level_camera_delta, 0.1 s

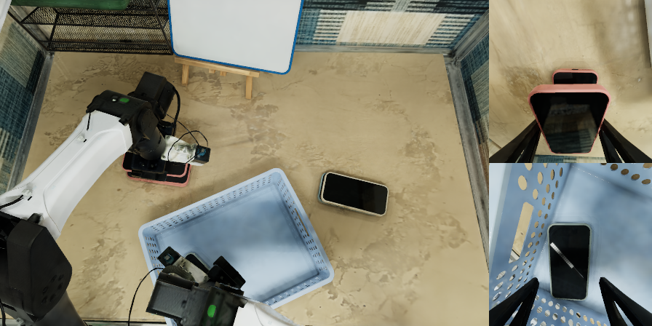R -85 701 -33, -22 97 12, 68 6 73, 90. L -191 684 245, -3 100 6, -14 5 -99, 74. Camera 756, -1 95 32, 100 1 0

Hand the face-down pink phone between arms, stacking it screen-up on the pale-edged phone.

R502500499501500498499 L491522489494500506489
